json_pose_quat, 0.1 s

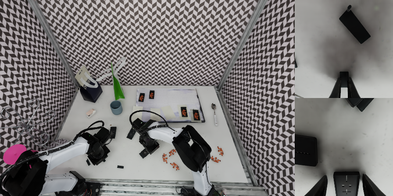R 233 -35 13, 0 0 -100, -71 -70 0, 54. L 154 225 13, 0 0 -100, 75 -67 0, 12. Camera -102 -61 881, 64 5 -77, 6 -100 -2
{"right": {"position": [0.233, -0.035, 0.013], "rotation": [0.000, 0.922, -0.387, 0.001], "gripper": 0.054}, "left": {"position": [0.154, 0.225, 0.013], "rotation": [0.001, -0.912, -0.409, -0.002], "gripper": 0.012}}

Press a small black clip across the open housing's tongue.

{"right": {"position": [0.231, -0.038, 0.022], "rotation": [0.005, 0.922, -0.387, 0.000]}, "left": {"position": [0.153, 0.225, 0.019], "rotation": [0.002, -0.912, -0.409, 0.002], "gripper": 0.004}}
